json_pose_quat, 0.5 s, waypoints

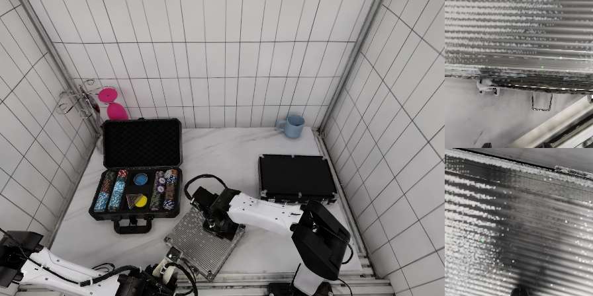R 178 -49 79, 7 7 -99, -42 -90 -10, 0. L 63 107 57, 57 -24 -79, -51 -85 -12, 34. Camera -126 -59 881, 65 -1 -76, -1 -100 -1
{"right": {"position": [0.178, -0.049, 0.079], "rotation": [0.044, -0.975, 0.217, -0.025], "gripper": 0.000}, "left": {"position": [0.063, 0.107, 0.057], "rotation": [0.033, 0.906, -0.272, 0.324], "gripper": 0.034}}

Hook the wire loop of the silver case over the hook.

{"right": {"position": [0.166, -0.064, 0.055], "rotation": [0.002, -0.977, 0.212, -0.005]}, "left": {"position": [0.050, 0.099, 0.042], "rotation": [0.078, 0.916, -0.317, 0.233]}}
